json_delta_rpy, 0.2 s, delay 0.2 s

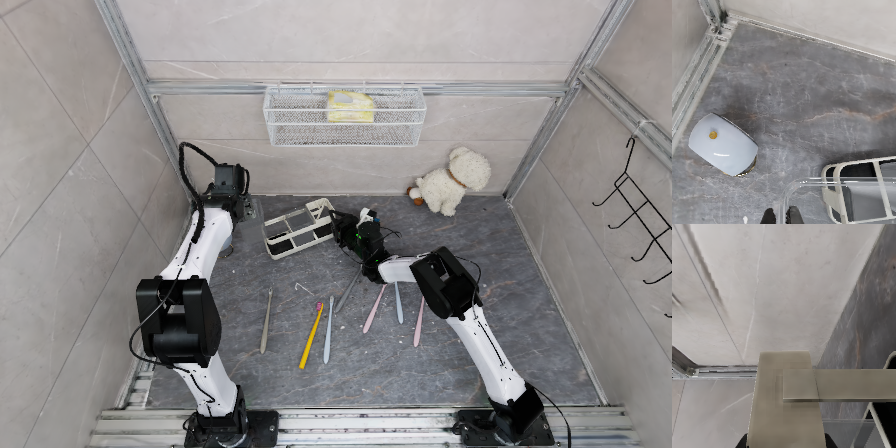R 564 83 99, 81 59 -3, -2 -1 -100, 33. L 482 349 218, 64 23 -74, 33 -94 -1, 3. Camera -122 86 885, 64 -1 -77, -1 -100 1

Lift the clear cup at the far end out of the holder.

{"right": {"grip": 0.21}, "left": {"position": {"x": -2.9, "y": 8.3, "z": -23.1}, "rotation": {"roll": 0.2, "pitch": -0.6, "yaw": -2.8}, "grip": 0.00}}
